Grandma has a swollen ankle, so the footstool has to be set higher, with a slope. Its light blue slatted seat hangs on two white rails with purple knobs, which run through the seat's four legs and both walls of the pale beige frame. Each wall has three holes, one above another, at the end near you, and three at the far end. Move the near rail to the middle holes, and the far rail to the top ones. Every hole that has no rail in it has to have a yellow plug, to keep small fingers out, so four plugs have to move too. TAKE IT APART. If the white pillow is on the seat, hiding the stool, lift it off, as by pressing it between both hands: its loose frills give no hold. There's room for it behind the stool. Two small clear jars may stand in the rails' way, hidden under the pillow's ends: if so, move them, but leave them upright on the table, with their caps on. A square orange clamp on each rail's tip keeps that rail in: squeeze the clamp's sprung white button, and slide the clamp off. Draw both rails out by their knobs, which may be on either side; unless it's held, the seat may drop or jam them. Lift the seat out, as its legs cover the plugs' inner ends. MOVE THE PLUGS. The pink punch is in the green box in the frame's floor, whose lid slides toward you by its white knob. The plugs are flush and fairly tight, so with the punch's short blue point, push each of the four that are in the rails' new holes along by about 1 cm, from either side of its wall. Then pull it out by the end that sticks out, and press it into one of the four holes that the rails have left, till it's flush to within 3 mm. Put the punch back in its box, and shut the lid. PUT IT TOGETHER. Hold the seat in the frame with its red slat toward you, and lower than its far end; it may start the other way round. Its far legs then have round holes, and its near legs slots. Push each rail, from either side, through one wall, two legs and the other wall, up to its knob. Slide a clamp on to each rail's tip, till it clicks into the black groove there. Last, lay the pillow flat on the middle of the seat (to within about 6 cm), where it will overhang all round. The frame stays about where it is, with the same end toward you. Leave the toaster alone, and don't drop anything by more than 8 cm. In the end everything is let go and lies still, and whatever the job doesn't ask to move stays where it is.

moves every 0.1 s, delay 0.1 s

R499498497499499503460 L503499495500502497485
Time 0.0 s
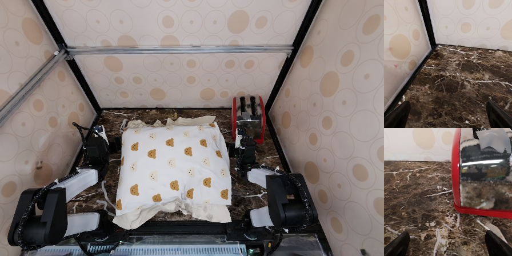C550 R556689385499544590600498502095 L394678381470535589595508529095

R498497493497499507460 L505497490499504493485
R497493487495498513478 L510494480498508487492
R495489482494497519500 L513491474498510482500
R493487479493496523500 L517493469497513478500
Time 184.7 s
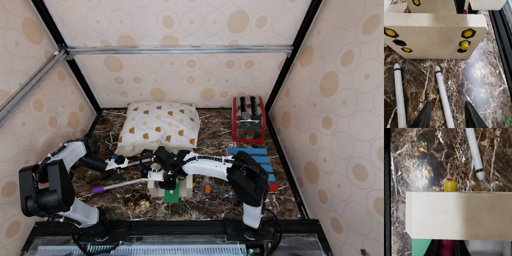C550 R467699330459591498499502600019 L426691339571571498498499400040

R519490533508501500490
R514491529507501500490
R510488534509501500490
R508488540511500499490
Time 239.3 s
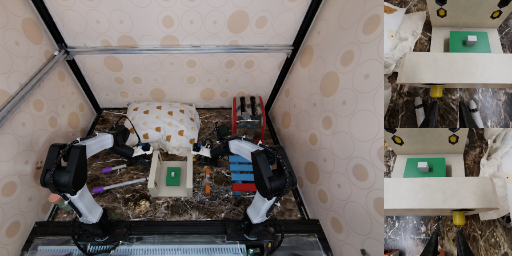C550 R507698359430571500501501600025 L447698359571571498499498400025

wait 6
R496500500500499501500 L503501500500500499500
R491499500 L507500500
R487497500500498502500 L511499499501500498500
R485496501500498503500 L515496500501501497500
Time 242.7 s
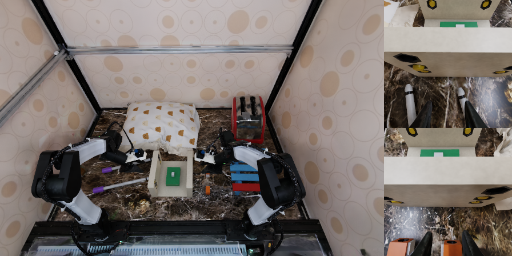C550 R512699351431572499500501600039 L441699353570571500499501400040

R503499499 L501500496
R502499498 L500500496
L501500497
L501500498
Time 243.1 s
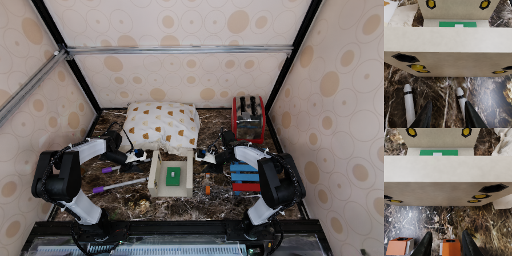C550 R512699352430571500500500600039 L441699352570571499499500400040

hold
hold
hold
hold
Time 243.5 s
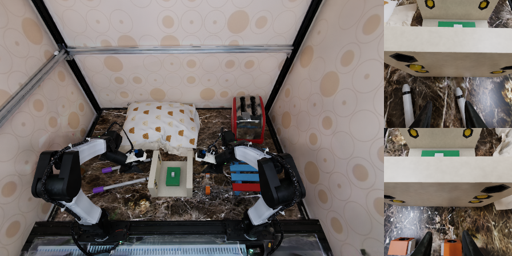C550 R512699351430571499500501600039 L441699352570571499499499400040

R504494500 L511499510500500499494
R507487500500501498500 L522498521500500499494
R510482500 L530496530500500499488
R517473501501500495500 L528496528501500498488
R524468502501500492500 L520497519501499497492
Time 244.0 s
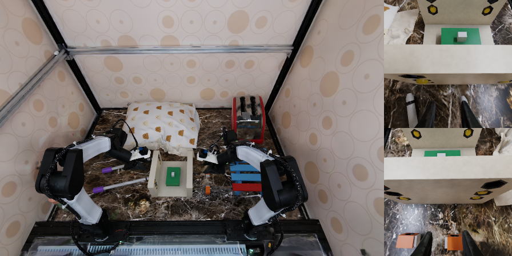C550 R514697350430572499500502600039 L445698355570571497498499400031

R528469501501500491500 L513498511500498496500
R535477496499500488500 L513497508500499496500
R542486492498499487500 L514497507500500496500
R545491491497499486500 L515497506501501495500
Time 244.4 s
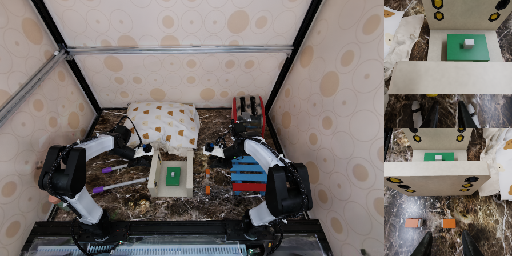C550 R523685352434575502502500600039 L449698358571571498498499400023

R547495491498498486500 L513497506501501496500
R548498491499497485500 L512497507501500496500
R547500491499497485500 L511498506501500496500
R548501491499497485500 L510498506501500496500
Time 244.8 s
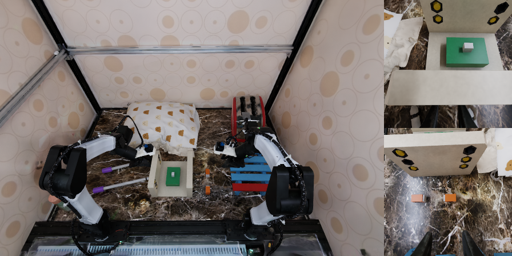C550 R537684351441581502505501600039 L451697357571570497498498400023

R549501491499496485500 L509498507502501496500
R549501492499496486500 L508498507502501496500
R549501492498496485500 L502500508502500498500
R549502492497496485500 L496503508502499500500
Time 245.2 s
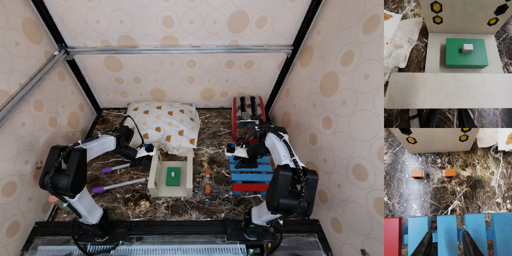C550 R551683350450587504506499600039 L452697357571570497499497400023

R545503492496496486500 L493504508501499501500
R541504492495496488500 L487502508
R536504492495496489500 L481501508
R526503493495496491500 L483500508
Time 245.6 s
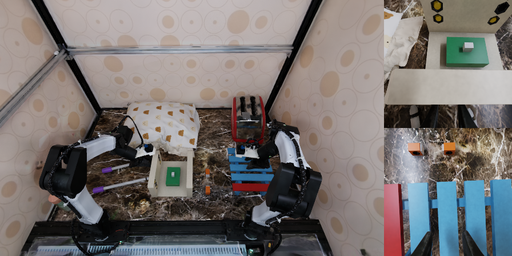C550 R562683349458591505506497600039 L451698358571570497499497400023

R516503494495497493500 L484499505501501501517
R509503495495497495500 L485500503501501501517
R507503496495498496500 L484500503500501501510
R506502497496498497500 L485501504
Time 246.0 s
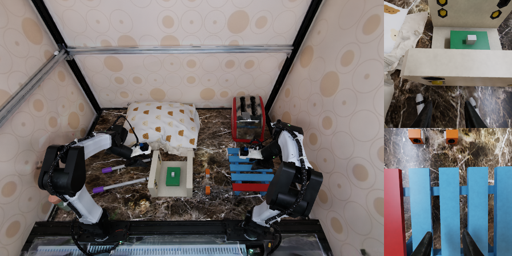C550 R567683348463593504504497600039 L445697359571571500500499400039

R506502497496499497500 L490501503
R505502497496499498500 L491502502
R504501498497500498500 L490501502
R502500499 L489501503
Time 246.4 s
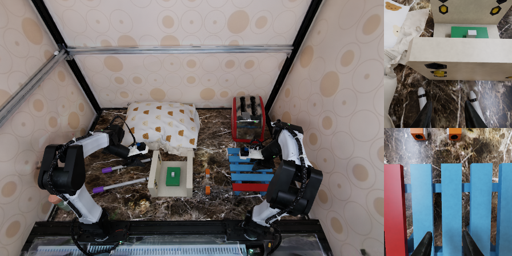C550 R569684347465594501502500600039 L442697360571571499500499400040

L488501504
L491502503
L494502502
L496502501
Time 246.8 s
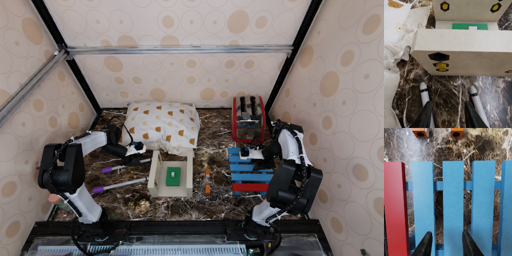C550 R569684347466594499502501600039 L440697360571571500500500400040

L497501502
L497501502
L497501502
L497502502
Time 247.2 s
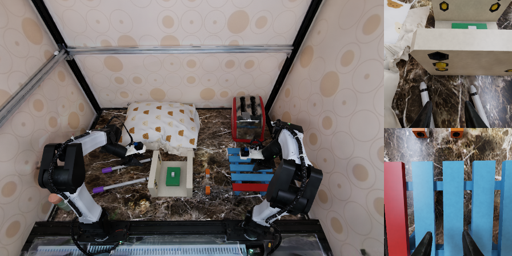C550 R569684347466594499502501600039 L439697360571571499499500400040

L498502500
hold
hold
hold
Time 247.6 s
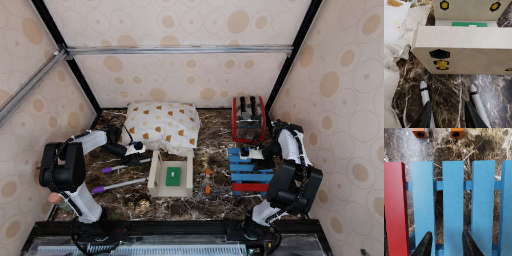C550 R569684347466594500503501600039 L439697361571571499499499400040

hold
R499506504 L506501500500500498494
R499513507501499500500 L513501499500500495494
R499517509 L520501498500500493488
R499520509 L526501497500500490488
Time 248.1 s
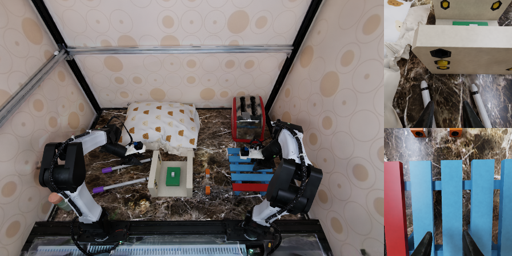C550 R569685348466594500503501600039 L439697361571571499499500400033

R498519506 L528501495499500489492
R497518504 L527499496499499488500
R497517502 L523498498499499490500
R497517501 L521497498499499492500
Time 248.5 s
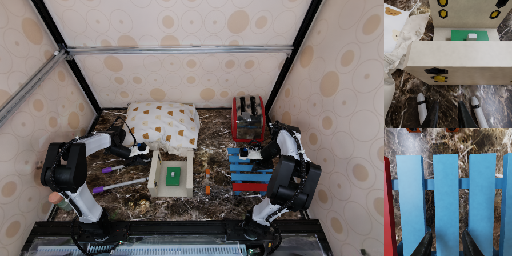C550 R570688349466594500503501600039 L445698360574567499498500400023

R497518500 L519495498500500493500
R497519499 L518495497499500493500
R497516499 L518493496499501492500
R498512500 L519492495500501492500
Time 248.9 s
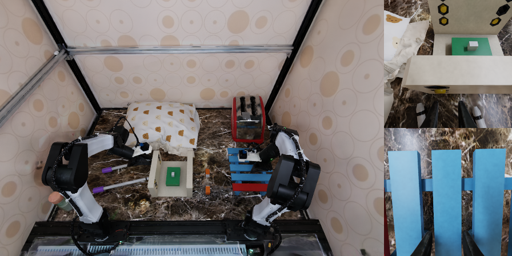C550 R570693349466594500503501600039 L449698360577564499499500400023

R498508501 L519492494500502491500
R498507500 L518491494500502491500
R497506499 L516490495500501492500
R497506499 L516490494500502492500
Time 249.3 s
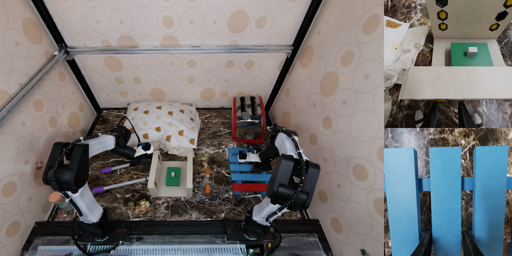C550 R570693349466594501503500600039 L451698360578562498498500400023

R497505499 L514490494500502492500
R498503500 L514491493500502492500
R499502500 L507494495500501495500
R499500500 L500498496499499498500
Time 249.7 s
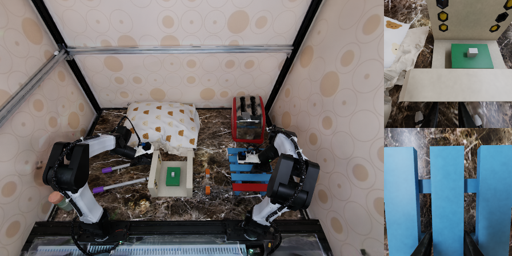C550 R569695349466594500503501600039 L452698360578562498498499400023

L495499496
L489501498500499500500
L484501494500499502517
L483501491500500505517
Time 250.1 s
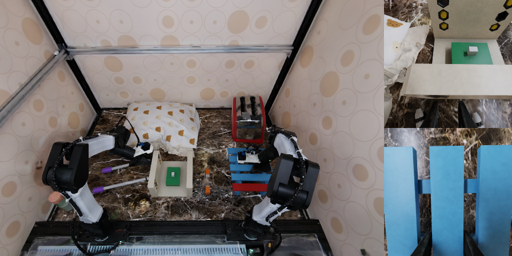C550 R569695349466594500502501600039 L450698360578562499499499400026

L485501489500501506510
L488499489501501506500
L489497490502501505500
L490496491502501504500
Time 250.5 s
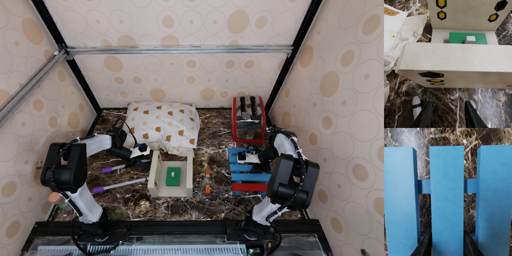C550 R569695349466594500502501600039 L446699359575566498500497400039

L490498491501501504500
L491499491501500504500
L491498491501500504500
L493498492501500503500
